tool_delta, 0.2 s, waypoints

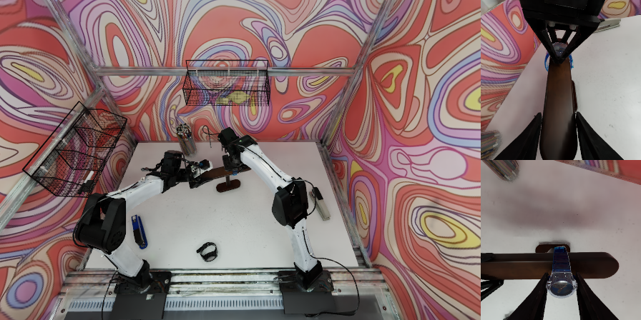R -30 722 553, -11 92 37, 97 1 26, 38. L -144 744 523, 75 52 40, 30 28 -91, 47. Camera 899, 0 78 63, 100 0 0

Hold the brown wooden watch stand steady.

R498497511498499500463 L492503501499497498494
